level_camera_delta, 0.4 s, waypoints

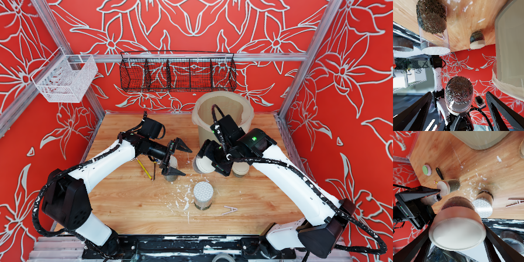R 36 592 354, -46 85 26, 77 53 -36, 78. L -46 637 380, 89 43 -16, 24 -14 96, 97. Camera 865, 0 76 65, 100 1 0

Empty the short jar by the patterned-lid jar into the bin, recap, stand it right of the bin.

R491503503499500499481 L500499498498501500500
